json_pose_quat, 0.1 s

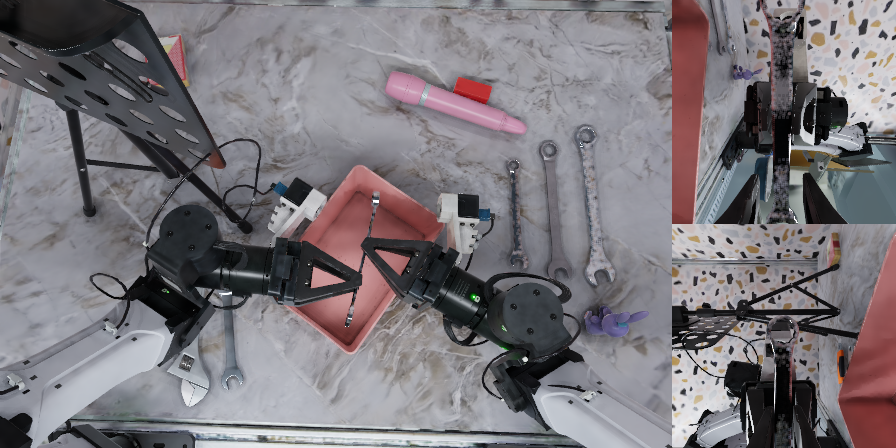R 275 -36 177, 48 88 -1, 0 -1 -100, 12. L 233 -8 177, -9 -99 -6, 0 -6 100, 33. Camera 149 0 755, 26 2 -97, 3 -100 -1
{"right": {"position": [0.275, -0.036, 0.177], "rotation": [0.680, -0.690, 0.175, -0.175], "gripper": 0.012}, "left": {"position": [0.233, -0.008, 0.177], "rotation": [0.684, 0.728, -0.030, -0.031], "gripper": 0.033}}

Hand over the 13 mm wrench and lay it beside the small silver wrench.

{"right": {"position": [0.276, -0.051, 0.176], "rotation": [0.671, -0.699, 0.170, -0.178], "gripper": 0.000}, "left": {"position": [0.229, 0.003, 0.177], "rotation": [0.684, 0.728, -0.029, -0.032], "gripper": 0.034}}
